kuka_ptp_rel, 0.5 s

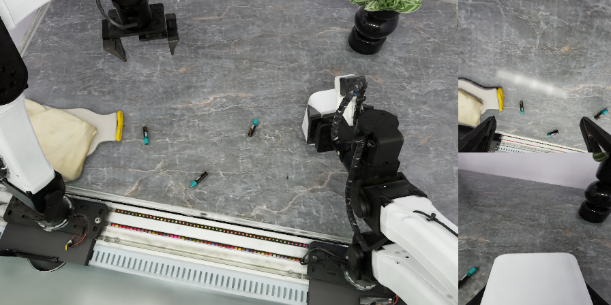R joints 21 53 8 22 1 0, 283 -202 111, 87 31 -39, 34 -94 1, 75. L joints -20 108 97 -79 0 -41, 331 179 144, -1 -1 -100, 33 -94 0, 91. Camera -104 -73 710, 39 8 -92, 18 -98 -1

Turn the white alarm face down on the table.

R: PTP_REL {A1 -0.15, A2 11.28, A3 -3.85, A4 11.23, A5 -0.20, A6 0.15}
R: GRIP(33.4)
